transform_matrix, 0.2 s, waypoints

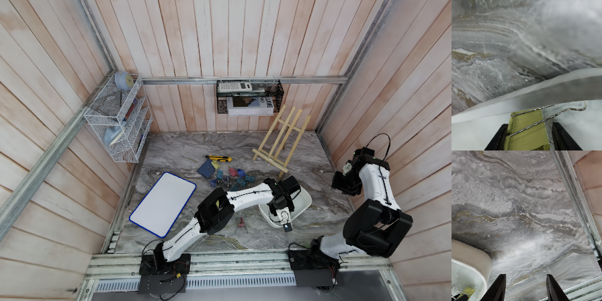R 249 -450 138, 13 -7 -99, -50 -86 0, 44. L 191 -223 36, -8 -44 -90, -8 90 -43, 42. Camera -121 65 884, 63 -2 -78, -3 -100 0
right matrix: 0.853 -0.504 0.132 0.249 -0.499 -0.863 -0.074 -0.450 0.151 -0.003 -0.989 0.138; gripper: 0.044
left matrix: -0.993 -0.079 -0.082 0.191 -0.036 0.899 -0.437 -0.223 0.108 -0.431 -0.896 0.036; gripper: 0.042

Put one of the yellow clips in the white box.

right matrix: 0.854 -0.504 0.132 0.249 -0.498 -0.864 -0.074 -0.450 0.151 -0.003 -0.989 0.138; gripper: 0.045
left matrix: -0.994 -0.079 -0.081 0.191 -0.036 0.899 -0.436 -0.222 0.107 -0.430 -0.896 0.040
